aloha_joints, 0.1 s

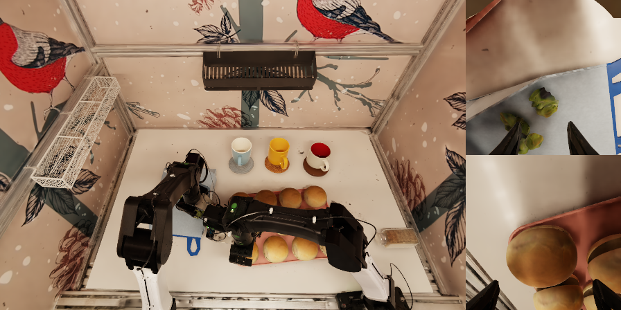R joints 64 127 106 -76 4 -9, 189 48 74, -1 -13 -99, 95 -29 3, 92. L joints -15 112 79 -55 1 108, 352 210 50, 1 -1 -100, -84 55 -1, 49. Camera -74 108 897, 61 -5 -79, -10 -99 -1
[-0.261, 1.958, 1.377, -0.958, 0.017, 1.890, 0.53, 1.112, 2.214, 1.856, -1.324, 0.069, -0.157, 1.00]

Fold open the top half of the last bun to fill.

[-0.261, 1.978, 1.374, -0.934, 0.014, 1.889, 0.53, 1.112, 2.245, 1.779, -1.212, 0.060, -0.105, 1.00]
